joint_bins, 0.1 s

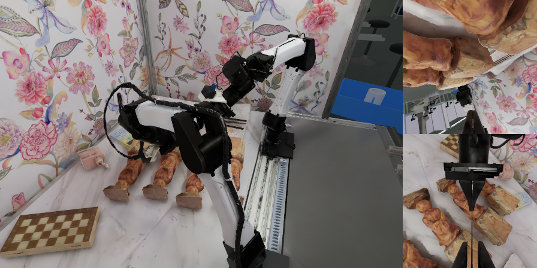R joints 58 69 62 -35 18 -8, 231 -36 247, 65 43 -63, 72 -62 31, 14. L joints -26 119 104 -73 48 -68, 309 15 163, -31 -68 -67, 71 -63 31, 1. Camera 11 595 675, 28 -75 -59, -94 -34 -1

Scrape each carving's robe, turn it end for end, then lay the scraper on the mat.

128 128 128 128 128 128 30 128 128 128 128 128 128 0
